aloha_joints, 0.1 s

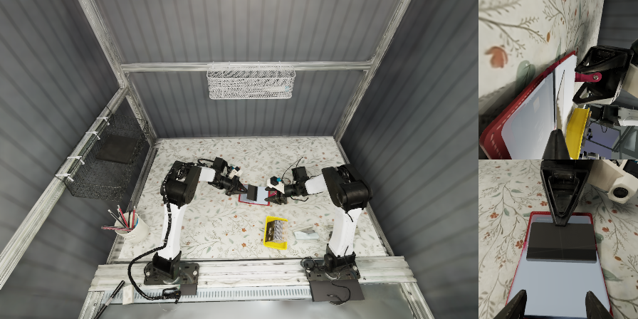R joints 10 115 47 9 -57 -54, 333 -99 24, 12 88 -47, 99 -14 0, 52. L joints -21 131 77 -16 64 -23, 352 8 28, -20 -89 -41, -6 -40 91, 1. Camera -148 42 876, 64 -1 -77, -2 -100 -1
[-0.368, 2.287, 1.347, -0.284, 1.124, -0.400, 0.01, 0.172, 2.004, 0.822, 0.164, -0.991, -0.950, 0.54]

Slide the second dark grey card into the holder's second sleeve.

[-0.388, 2.270, 1.346, -0.317, 1.032, -0.396, 0.00, 0.171, 2.016, 0.819, 0.139, -0.949, -0.958, 0.54]
